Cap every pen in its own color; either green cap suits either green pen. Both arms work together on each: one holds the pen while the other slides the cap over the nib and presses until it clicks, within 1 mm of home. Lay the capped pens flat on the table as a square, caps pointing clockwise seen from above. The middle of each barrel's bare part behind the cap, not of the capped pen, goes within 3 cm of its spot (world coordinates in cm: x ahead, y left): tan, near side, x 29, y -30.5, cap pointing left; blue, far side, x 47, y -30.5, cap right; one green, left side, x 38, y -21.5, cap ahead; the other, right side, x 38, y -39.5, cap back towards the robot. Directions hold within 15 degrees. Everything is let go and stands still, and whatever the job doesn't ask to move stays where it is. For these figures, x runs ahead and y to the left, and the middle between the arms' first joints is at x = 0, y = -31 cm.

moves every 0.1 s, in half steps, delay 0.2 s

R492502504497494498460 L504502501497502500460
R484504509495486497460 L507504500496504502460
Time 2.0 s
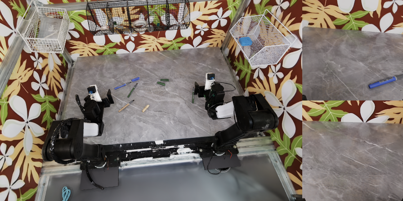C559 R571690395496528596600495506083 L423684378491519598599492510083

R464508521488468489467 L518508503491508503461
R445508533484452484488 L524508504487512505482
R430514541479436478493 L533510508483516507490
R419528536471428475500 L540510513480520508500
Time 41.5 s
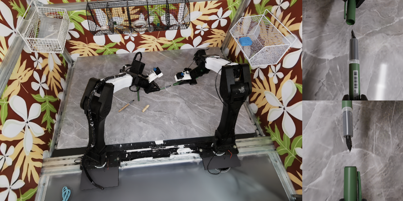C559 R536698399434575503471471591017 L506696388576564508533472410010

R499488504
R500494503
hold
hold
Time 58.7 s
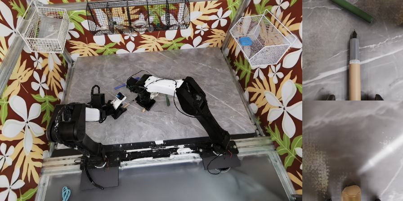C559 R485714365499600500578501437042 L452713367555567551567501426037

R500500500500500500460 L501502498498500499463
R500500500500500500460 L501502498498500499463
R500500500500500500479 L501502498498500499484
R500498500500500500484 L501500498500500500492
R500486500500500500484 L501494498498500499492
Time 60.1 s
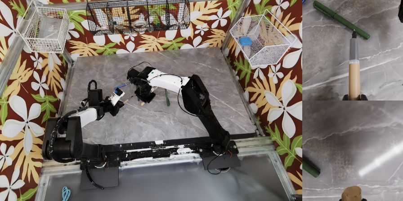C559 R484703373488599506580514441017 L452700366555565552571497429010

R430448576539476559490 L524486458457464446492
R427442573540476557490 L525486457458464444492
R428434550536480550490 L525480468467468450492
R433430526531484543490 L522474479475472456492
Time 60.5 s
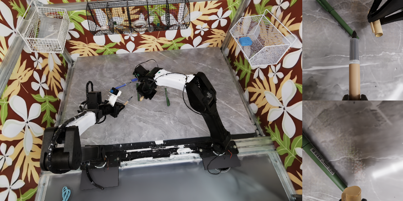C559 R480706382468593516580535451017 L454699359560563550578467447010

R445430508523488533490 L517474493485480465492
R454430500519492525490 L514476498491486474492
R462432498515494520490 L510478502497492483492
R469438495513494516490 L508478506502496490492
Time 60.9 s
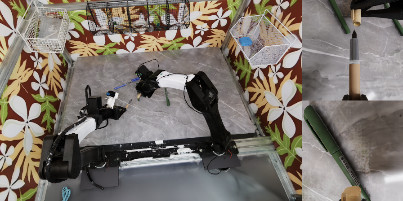C559 R475705386457588521577548458017 L457699356564559550577447464010

R478442497511496515490 L505478506506500492492
R480444498510496514490 L505480506508502496492
R480444498510496514490 L505482503508502496492
R480442498510496514490 L502484504507502497492
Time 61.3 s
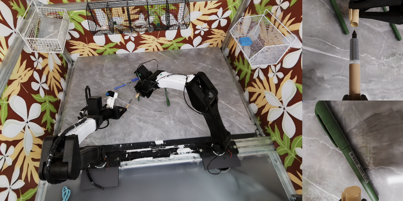C559 R474704385456587522577549459017 L457698356564557550576444466010

R481448499508496513490 L503490502
R486466500506498509490 L502496501
R493490500
R498508499
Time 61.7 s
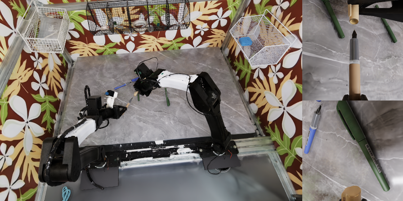C559 R471696385450583525574556463017 L458696356566555551575444464010

R501510498
R501510498
R503510500
R503510500
R503510500
R501508498
R501508498
R501508498
R501508498
R500506500
R500506500
R500506500
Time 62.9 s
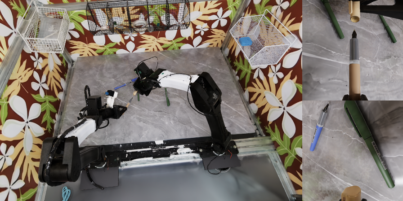C559 R471696385450583525574556463017 L458696356566555551575444464010

R500506500
R500504500
R500504500
R497506493498498499490
R495508487497496500490
R494506488
R496504492
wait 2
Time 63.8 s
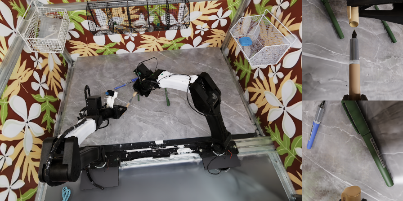C559 R470697384450583523575555463017 L458696356566555551575444464010

hold
R496500495498498503490
R492498490495496504490
R490498486494494505490
R490496483493492507490
R487498474499498502490
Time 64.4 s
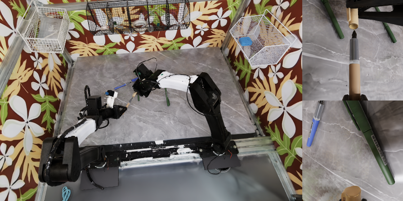C559 R470697383448583521574556464017 L458696356566555551575444464010

R482500463506502495490
R476500447506502495490
R474496436506504495490 L500494503
R473492430497496500490 L502476518514502498492
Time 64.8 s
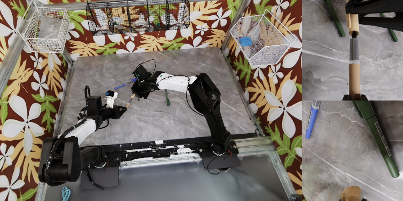C559 R466699378448583521575556465017 L457697356564557551576445466010

R478488431492490501490 L507462529522502496492
R489486449492490501490 L508458530524504497492
R484486435488484504490 L508448537529504496492
R478486419482480505490 L506440543532502496492
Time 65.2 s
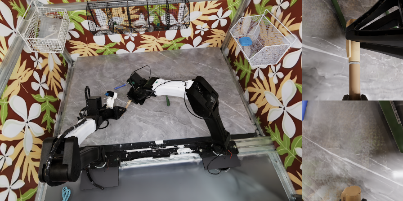C559 R463699372448583521575556465017 L457698356563558551577445467010

R476486412482478505490 L507436549537502496492
R476486412482478505490 L507436549537502496492
R477488414481478506490 L506436548537504496492
R477486414481478506490 L507436549537504496492
R477486414481478506490 L507434549537504496492
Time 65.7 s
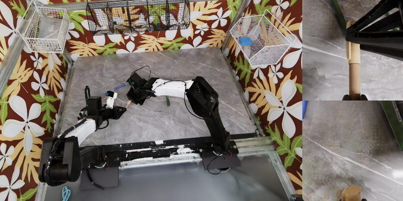C559 R462699371448583521575556465017 L456698356563558551577445468010

R481486423482480505490 L508440545534504497492
R485486431485482504490 L507444542532504496492
R486486436486484502490 L507446539529504496492
R488486440488486504490 L506450536528504495492
R489486446489486502490 L508452535527504497492
R492486453490488500490 L507456532525504496492
R494486457492490501490 L508458530522504496492
R494486459492490501490 L508460527522504496492
R493486458492490501490 L507460529522504496492
R494486457492490501490 L507460529522504496492
R493486458492490501490 L507458529522504496492
R494486457492490501490 L507460529522504496492
R494486459492490501490 L508460527522504496492
R494486459492490501490 L508460527522504496492
R493488458492490501490 L508462527522504496492
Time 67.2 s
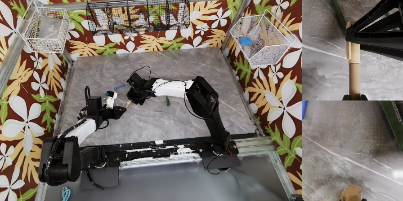C559 R463699371448583521575556465017 L457698356563558551577445467010

R494490457490490500490 L506462526521504495492
R494490457490490500490 L506462526519504497492
R494490457490490500490 L506462526519504497492
R494490457490490500490 L507464525519504497492
R504490483496498499490 L507476515512504496529
R514488508502504497490 L506490502503504495529
R514488508502504497490 L502492497502504497522
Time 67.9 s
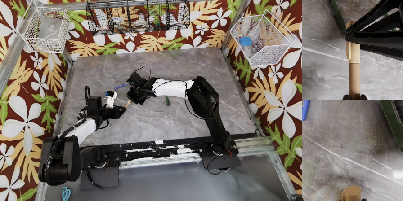C559 R462699370448583520576556466017 L457695358565554553576446463026

R515486520506508499490 L493516478487500501500
R516484523506508499490 L483520469482498502500
R516484523506508499490 L475516466481496503500
R516482523508502499490 L466512464478494504500
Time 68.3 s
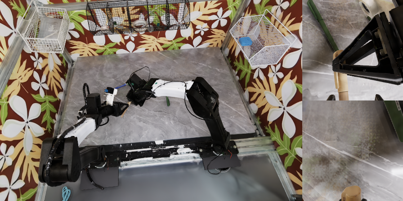C559 R462700369448584518576555466017 L458690359568549555573447457037

R517482521509494497490 L465512459475496504500
R520484517514474490490 L462520466475502507500
R524486512518456485490 L463528472476506510500
R523484509520438482490 L468542487475514514500
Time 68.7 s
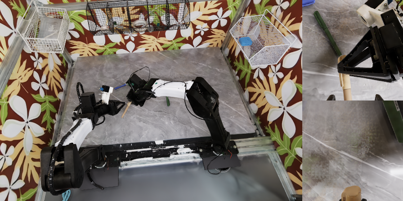C559 R463700369449584518579554470017 L453684360566548558575450456037

R519480508521428483490 L475554497476518517500
R517486504521422480490 L479560505479520520500
R523504499519420477490 L478560507483522520500
R529518493518418471490 L478558511487522522500
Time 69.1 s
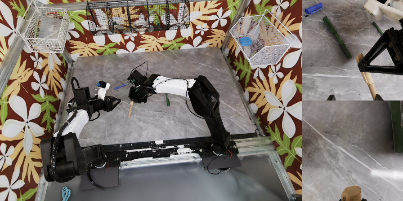C559 R466696370451586511587550500017 L448685365566553553575457450037

R533522491516418470490 L475556514487524522500
R533516491518416471490 L476556517488524524500
R535512492517416473490 L473560515487524525500
R536512494517418473490 L471562514486524527500
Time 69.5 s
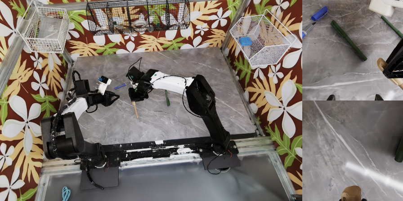C559 R468698369459591501585537538017 L444687375566557549572469438037

R536514494515418471490 L469564513483524527500
R539516493516418470490 L470564508483522527500
R541518494516418470490 L471566504482520526500
R545520495517418468490 L473566496480518525500
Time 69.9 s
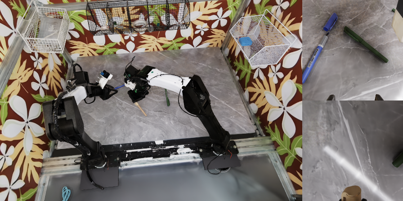C559 R470698368469595495566526570017 L440690386565561545566484427037

R543520494517418468490 L473566496478518524500
R540522491517416468490 L473564493477518523500
R538522490517416468490 L474564492477516523500
R539538493517418468490 L476564486475516522500
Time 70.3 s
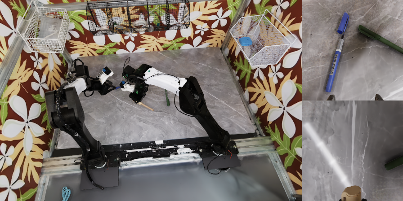C559 R473699368482598495537511592017 L437692395562566543559497419037

R539550496517418468490 L477564484473514521500
R532560500513440475490 L479564481472514519500
R526568501507462480490 L480562479472512519500
R517564507504480488490 L485562470470510515500
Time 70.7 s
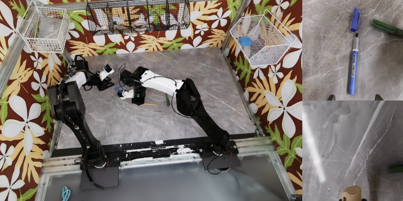C559 R476704366494600499501501600017 L433694402559570541551507415037

R510554510503490492490 L486560464468508514500
R506540509502494497490 L491558457466506510500
R504530508 L493556454465502508500
R507524507 L495554448465500505500
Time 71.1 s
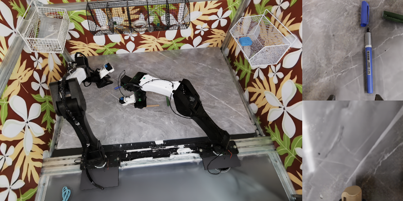C559 R478711365497600500493500600017 L431695407556573540545513412037

R507518507 L496554443464498502500
R509516504500500493490 L497552444464496502500
R512516504499500492490 L499552446464496502500
R512516504499500492490 L500552444464496502500
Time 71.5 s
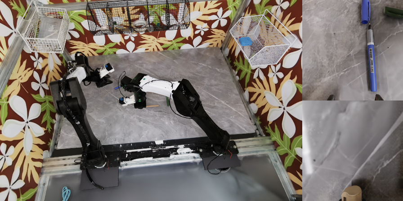C559 R477712366496600500493499600017 L430696407556573539544514411037

R512514504497500493490 L499552446464496502500
R509508504 L501548447466496500500
R507500505 L502536452471496499500
R505498503 L503524461477498498500
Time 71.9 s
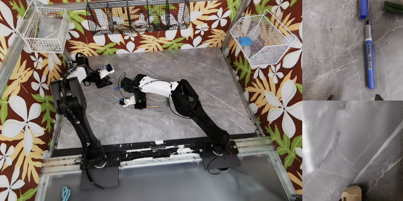C559 R478714366499600500493500600017 L430699405554576535545510411037

R504498501 L505514469485498497500
L505508479490500498500
L504504488494500498500
L501498498
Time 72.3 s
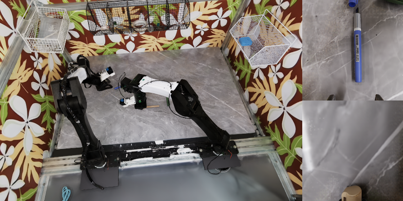C559 R478714366500600500492500600017 L430702401554579529545502411037

L500496503
L501496506
L501496506
L499496504
